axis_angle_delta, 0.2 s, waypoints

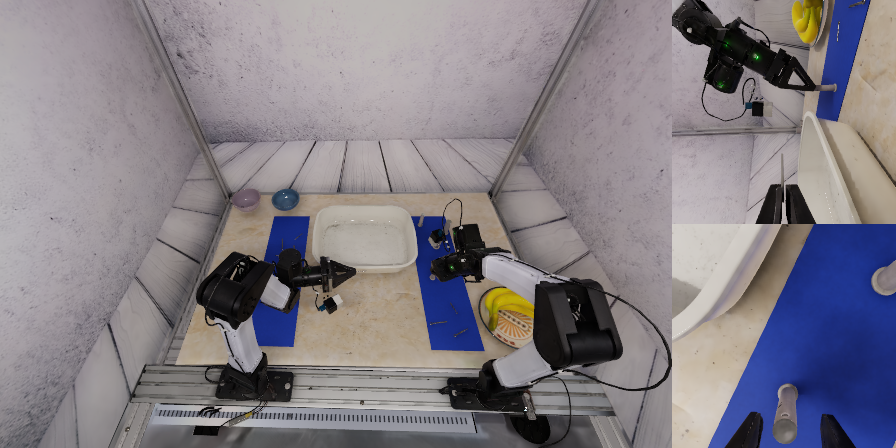R 344 -232 67, 43 21 -88, 42 -91 -1, 33. L 280 50 140, 17 -98 -5, -2 5 -100, 2. Camera -157 50 862, 65 6 -76, 4 -100 -4

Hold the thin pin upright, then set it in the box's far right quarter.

right position: -0.3 0.1 -1.0; rotation: 0.11 -0.18 0.98 0.4; gripper: 3.4
left position: 0.0 0.0 0.0; rotation: -0.38 -0.89 0.27 0.1; gripper: 0.0
